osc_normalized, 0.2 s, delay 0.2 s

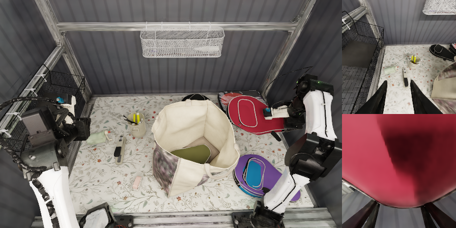R 352 -475 212, 16 -14 -98, 97 -17 19, 77. L 264 357 359, 86 0 -52, 0 -100 0, 45. Camera -137 53 865, 64 -2 -77, -2 -100 0

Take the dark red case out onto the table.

[0.026, -0.045, -0.155, -0.037, 0.068, -0.027, 0.23, 0.000, 0.000, 0.000, 0.000, 0.000, 0.000, 0.04]
